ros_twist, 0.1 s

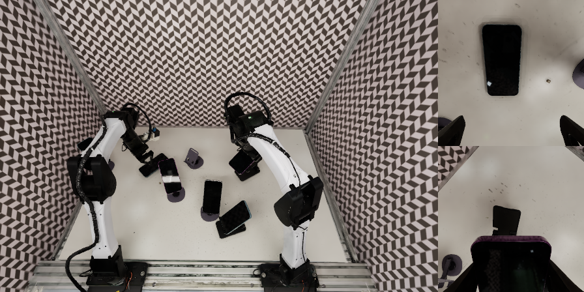R 394 -183 246, 37 -31 -88, -72 -69 -7, 71. L 441 291 126, 4 -11 -99, -69 -72 5, 98. Camera -96 -47 869, 63 0 -78, 1 -100 1

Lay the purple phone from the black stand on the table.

right_twist: {linear: {x: -0.060, y: 0.088, z: -0.002}, angular: {x: 0.10, y: 0.01, z: 0.19}}
right_gripper: {position: 0.059}
left_twist: {linear: {x: -0.058, y: -0.027, z: 0.039}, angular: {x: 0.00, y: -0.07, z: 0.03}}
left_gripper: {position: 0.098}
